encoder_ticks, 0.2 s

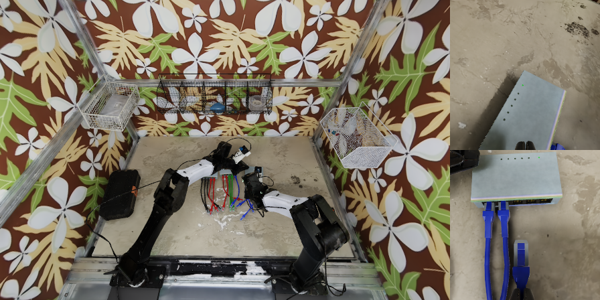R joints 29 97 47 -4 23 28, 370 -164 55, 65 -7 -76, -10 -100 0, 6. L joints -33 148 118 -8 35 11, 493 -127 61, 20 -83 -52, -91 -35 20, 0. Camera -97 -48 886, 65 4 -76, 4 -100 -2
2378,3156,2588,1999,2312,2363,6,1678,3737,3395,1960,2448,2177,0

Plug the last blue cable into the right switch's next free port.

2352,3218,2580,2086,2299,2340,0,1678,3737,3395,1960,2449,2177,0
